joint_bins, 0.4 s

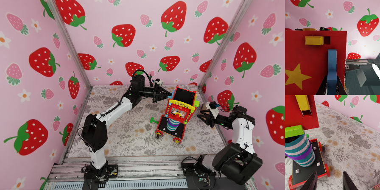R joints -38 71 61 -68 -63 -78, 262 -324 235, 64 64 -43, 71 -70 1, 41. L joints -37 104 92 13 65 -91, 296 -99 382, -20 -98 1, 1 1 100, 12. Camera -132 66 863, 67 -2 -74, -2 -100 1

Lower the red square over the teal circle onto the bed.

128 128 128 128 128 128 108 127 128 122 134 127 128 0
